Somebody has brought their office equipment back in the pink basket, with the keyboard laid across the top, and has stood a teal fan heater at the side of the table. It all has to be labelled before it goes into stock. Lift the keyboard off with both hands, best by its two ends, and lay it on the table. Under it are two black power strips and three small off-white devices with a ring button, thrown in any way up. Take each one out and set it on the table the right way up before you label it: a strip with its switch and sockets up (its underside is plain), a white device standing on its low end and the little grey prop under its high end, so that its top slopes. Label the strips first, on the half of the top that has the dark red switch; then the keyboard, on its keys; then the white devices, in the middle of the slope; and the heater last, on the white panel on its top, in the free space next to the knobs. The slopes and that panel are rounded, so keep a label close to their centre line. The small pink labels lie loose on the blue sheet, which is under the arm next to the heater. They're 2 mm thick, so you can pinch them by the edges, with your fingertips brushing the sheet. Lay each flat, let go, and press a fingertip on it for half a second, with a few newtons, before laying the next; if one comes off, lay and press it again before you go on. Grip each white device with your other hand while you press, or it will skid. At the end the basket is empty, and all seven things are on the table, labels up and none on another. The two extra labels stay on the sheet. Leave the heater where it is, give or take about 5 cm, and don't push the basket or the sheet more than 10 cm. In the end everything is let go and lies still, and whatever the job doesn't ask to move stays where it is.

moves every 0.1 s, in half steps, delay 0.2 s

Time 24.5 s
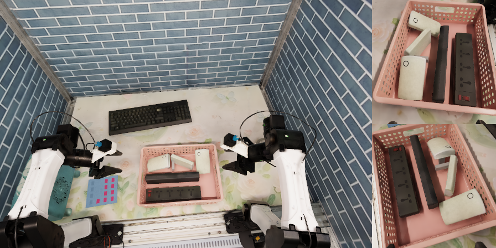C556 R532663321428567516522501598065 L438668321581557512516499401064

L499504502
L499504502
R477520502498496489500 L499504502
R453540502497492479500
R446546505498490474500
R447554518499498473500
R447556532501502469500
R449554531502502472500
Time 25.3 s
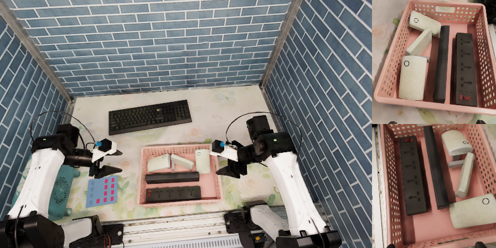C556 R525668318433574507512501599065 L438668321581557513516499401064

R444556535503502471494
R441558535504502469494
R444552530503500473500
R441554531504500472500
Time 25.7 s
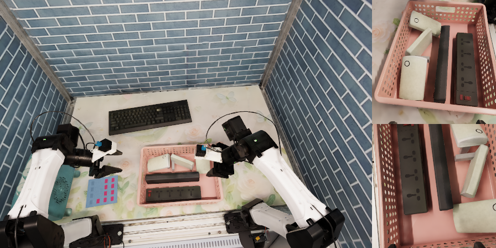C556 R516676318446584502506502600061 L438668321581557513516500401064

R441546531507500476500
R437540526508496477500
R454522527509500487500
R461514527511502491495
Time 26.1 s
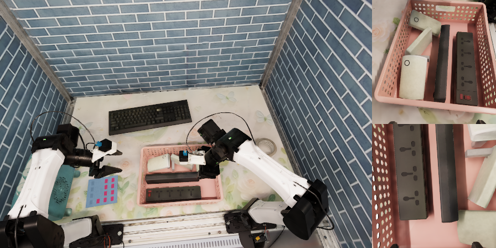C556 R508686319461592496500504600060 L438668321581557513515500401064

R463512523510500492495
R459514519507498493500
R461516515504498493500
R467514514504498493500
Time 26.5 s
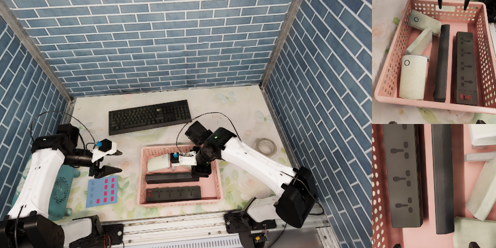C556 R503689321468595497499502600055 L438668321581557513515500401064

R470510513505498496500
R471508512505498496500
R472510510505498496500
R469510511505498496500
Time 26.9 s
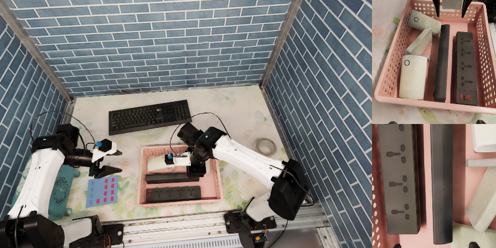C556 R500692322473596496497503600055 L438668321581557513515500401064

R475508510
R479504510
R482500510
R482500510
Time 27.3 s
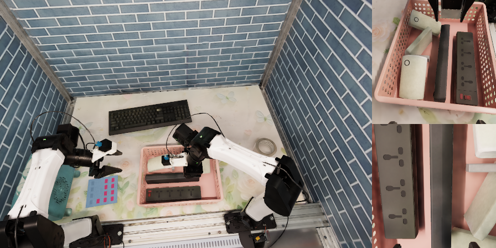C556 R498693322476597496496503600055 L438668321581557513515500401064

R483500508
R483500508
R486500507
R489500505
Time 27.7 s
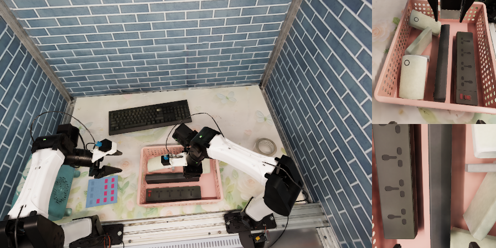C556 R498693322476597497496502600055 L438668321581557513515500401064

R495500504
hold
hold
hold
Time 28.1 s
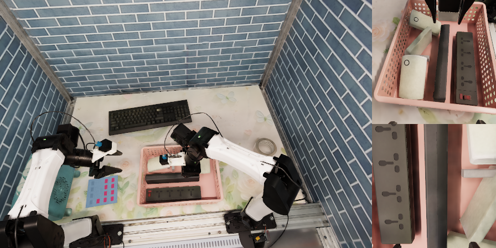C556 R496693323475597498496501600055 L438668321581557512515500401064

R493530500
R484558502
R486562500
R488568497
R486560500
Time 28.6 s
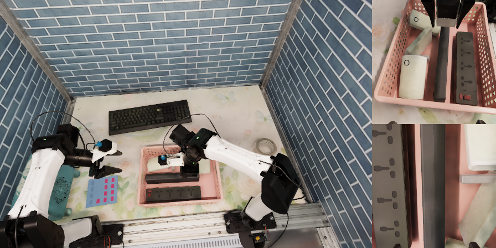C556 R494697323475597499496500600055 L438668321581557512515500401064

R490544501
R491544499
R493542500
R493544496
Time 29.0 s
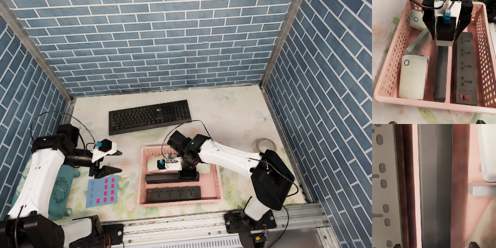C556 R493705323475597498496501600055 L438668321581557512515500401064

R499536494
R501532496
R499528497
R501530496
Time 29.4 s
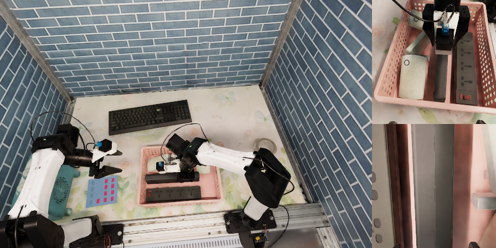C556 R491710323475597499496500600055 L438668321581557512515500401064

R503532492
R504530493
R504530493
R506526494
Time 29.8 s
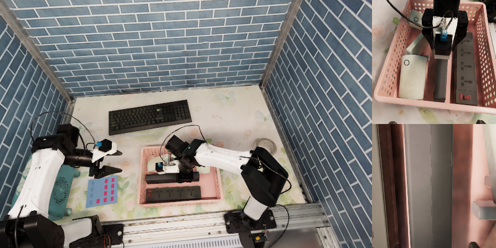C556 R490712324474597499496500600055 L438668321581557512515500401064

R507522493
R510516492
R510514492
R511514491
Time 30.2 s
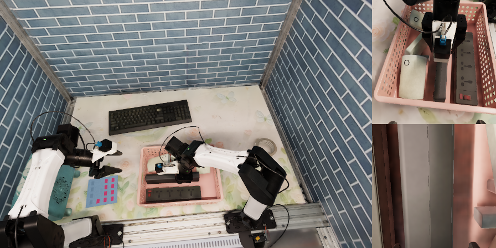C556 R489714324474596499496500600055 L438668321581557512515500401064

R511514491
R510512492
R506506494
R504502498
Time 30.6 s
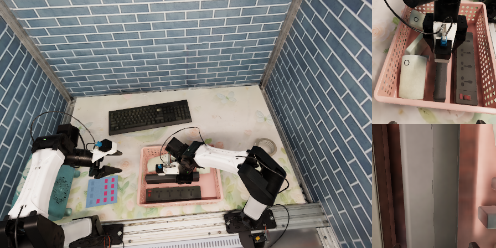C556 R490716323475597499496500600055 L438668321581557512515500401064

hold
hold
hold
R500500500500500500460
R500500500500500500460
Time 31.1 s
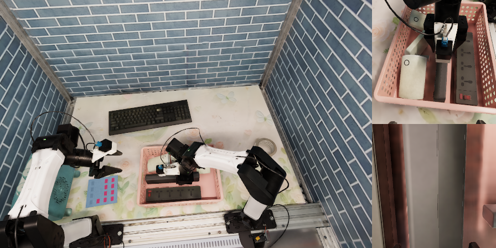C556 R490716323475597498496501600055 L438668321581557512515500401064

R500500500500500500463
R500500500500500500472
R500500500500500500472
R500500500500500500472
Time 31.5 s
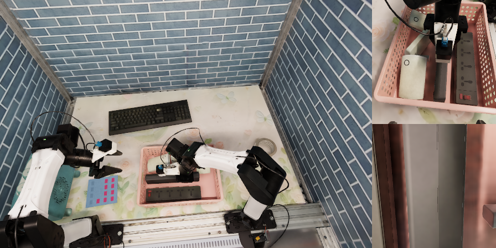C556 R490716323475597498496501600029 L438668321581557512515500401064

R500480500
R500462500
R499432502
R497404501
R491404503503498507490
R487390506505498511490
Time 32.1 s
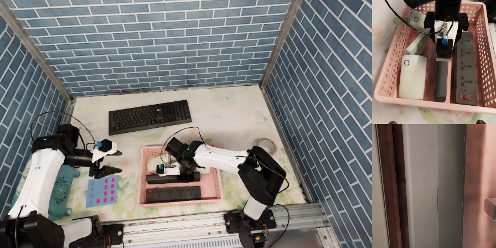C556 R492714322479598497496503600029 L438668321581557512515500401064

R489384502505498511490
R492386502503498509490
R489382505503498509490 L510500507491498496500
R492378509503498509490 L521500512479496491500
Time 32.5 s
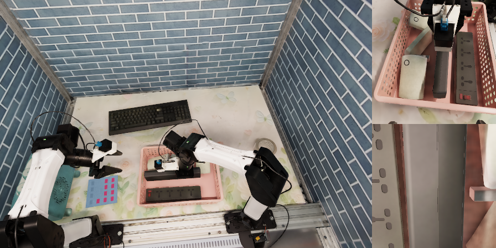C556 R491703323480598496496503600029 L438668321581557512515500401064

R491388511503498509490 L525498517475496491500
R495414511514486504490 L533494522469494485507
R500442512521474497490 L541486529466492482507
R500456514529464493490 L547480534464490479507
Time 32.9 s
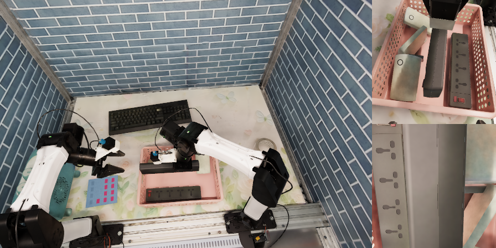C556 R489688325477597499496500600029 L440670321582557506516489402065

R493454517535458494490 L548478536462488477500
R487452523538454496490 L548476536460488476506
R487450527541454496490 L550474537459488475500
R486446532541454496490 L551474539459488475505
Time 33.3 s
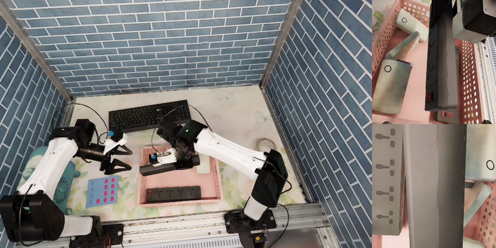C556 R490685326483598506480491598029 L447672324585552497517468407074

R485444533543454497490 L552474537459488475500
R485444533543454497490 L550474537460488474505
R484444532544454498490 L551474539460488474500
R480440534546454499490 L537474531471490479500
